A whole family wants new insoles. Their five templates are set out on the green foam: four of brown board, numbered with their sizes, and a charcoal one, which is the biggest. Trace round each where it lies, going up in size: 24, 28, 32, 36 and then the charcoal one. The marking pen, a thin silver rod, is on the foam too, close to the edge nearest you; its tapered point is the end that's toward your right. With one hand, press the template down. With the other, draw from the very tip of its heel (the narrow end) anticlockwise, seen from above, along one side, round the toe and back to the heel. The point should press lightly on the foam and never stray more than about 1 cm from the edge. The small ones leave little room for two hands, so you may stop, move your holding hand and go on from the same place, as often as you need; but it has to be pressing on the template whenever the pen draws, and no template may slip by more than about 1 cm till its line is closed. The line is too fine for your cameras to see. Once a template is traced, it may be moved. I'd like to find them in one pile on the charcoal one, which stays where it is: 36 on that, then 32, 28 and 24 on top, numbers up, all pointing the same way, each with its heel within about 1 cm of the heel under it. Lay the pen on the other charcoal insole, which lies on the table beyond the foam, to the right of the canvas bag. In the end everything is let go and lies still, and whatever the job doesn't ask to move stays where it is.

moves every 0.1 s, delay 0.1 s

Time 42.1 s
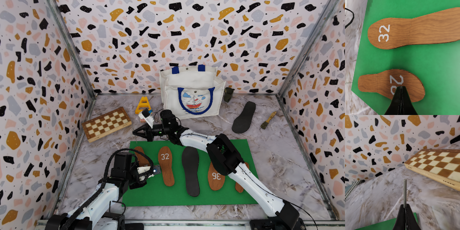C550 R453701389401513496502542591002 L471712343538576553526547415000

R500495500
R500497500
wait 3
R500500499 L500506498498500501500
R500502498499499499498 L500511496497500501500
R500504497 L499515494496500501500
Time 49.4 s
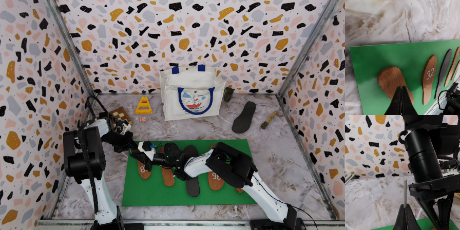C550 R456693355401500517517497599003 L459711373561578514578438508000

R503519499497501496498 L506502496496500497500
R503519499498500496498 L505501496497500498500
R502518499498500496498 L504500497
R502513499498500497498 L503499498
R501506499 L502500498
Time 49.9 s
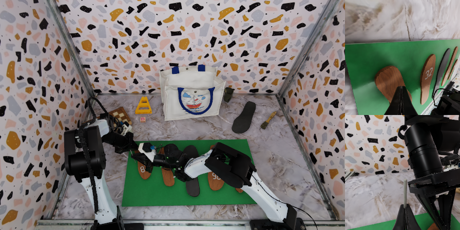C550 R457697355402503517517499599003 L460711372563577512576436510000

hold
R500497500
R499497500
R499497500
R499497500
R499497500
R500497500
R500497500
R499498500
R500498500
R499499500 L498504500499500501500
R499501500 L497509499
R499502499501500499498 L497513499498500502500
R499504498 L496515498498500503500
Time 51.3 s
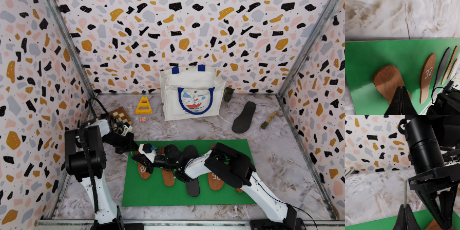C550 R457698355402504517517499599003 L461712372563577511576436511000

R499505498 L495516498498501504500
R499506497500499499498 L494516497498501505500
R499508498 L492518495498501506500
R500510498500499498498 L491518494498501507500
R500511497 L490519493497501508500
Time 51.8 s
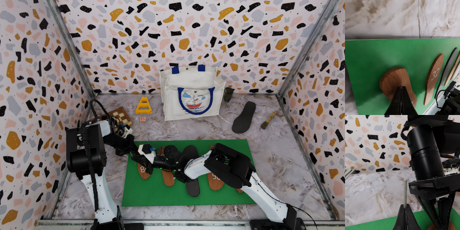C550 R457699354402505517517500599003 L460717370561579508578438513000

R499512496500499497498 L489519493497501508500
R502529494497498492498 L489520492496501509500
R504546492494498487498 L489522491496501509500
R504536486496496490498 L489522491496501509500
R503519480498494495498 L489521491496501509500
